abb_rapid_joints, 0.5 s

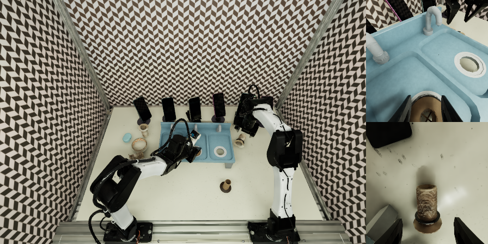R joints 6 129 115 -71 5 39, 460 -265 83, 10 -8 -99, -55 -84 1, 61. L joints -37 97 46 21 9 4, 354 6 113, 59 -65 -49, -73 -68 3, 37. Camera -117 67 892, 63 1 -78, 0 -100 -1
T_ROB_R: MoveAbsJ [6.0,128.8,115.2,-70.8,4.9,39.1], vmax, fine, tool0;
T_ROB_R: g_MoveTo 61.5;
T_ROB_L: MoveAbsJ [-36.8,96.8,46.2,21.4,9.2,3.8], vmax, fine, tool0;
T_ROB_L: g_MoveTo 36.6;

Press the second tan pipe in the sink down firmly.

T_ROB_R: g_MoveTo 62.3;
T_ROB_L: MoveAbsJ [-38.8,101.8,72.9,-27.8,3.4,5.4], vmax, fine, tool0;
T_ROB_L: g_MoveTo 36.1;
